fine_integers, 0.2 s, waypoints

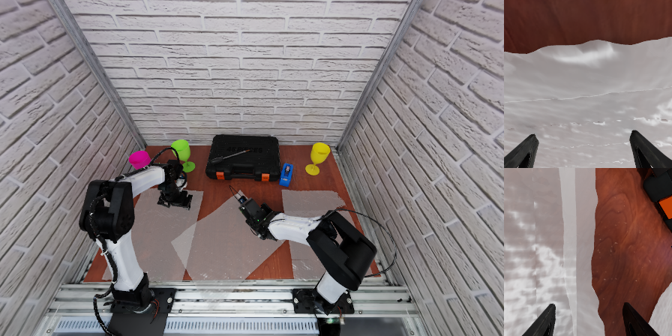R 312 -98 30, 62 0 -79, 56 -70 44, 63. L 353 273 15, -7 1 -100, -12 -99 0, 89. Camera -52 -54 805, 63 -1 -78, 0 -100 1
31219,-9807,3012,25365,10643,8720,6276,35286,27285,1548,-31282,1877,1028,8886

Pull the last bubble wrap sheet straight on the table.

29815,-9008,1378,28446,12230,7408,6456,35564,27265,550,-31283,1877,788,8952
